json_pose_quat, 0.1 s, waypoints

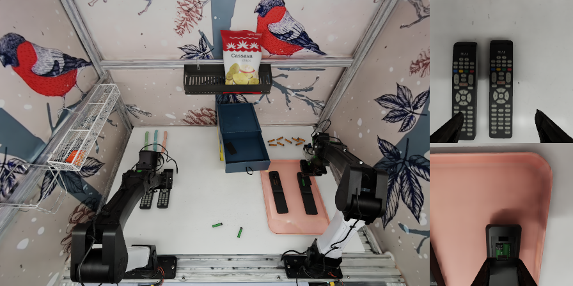R 368 -372 63, 14 -1 -99, -5 -100 1, 30. L 309 297 109, 45 0 -89, 0 -100 0, 80. Camera -116 53 880, 64 1 -77, 0 -100 -1
{"right": {"position": [0.368, -0.372, 0.063], "rotation": [0.006, 0.997, -0.023, 0.070], "gripper": 0.030}, "left": {"position": [0.309, 0.297, 0.109], "rotation": [0.001, -0.973, 0.001, -0.230], "gripper": 0.080}}

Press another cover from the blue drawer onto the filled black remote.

{"right": {"position": [0.374, -0.374, 0.058], "rotation": [0.005, 0.997, -0.019, 0.070], "gripper": 0.020}, "left": {"position": [0.309, 0.296, 0.108], "rotation": [0.003, -0.973, 0.003, -0.230]}}
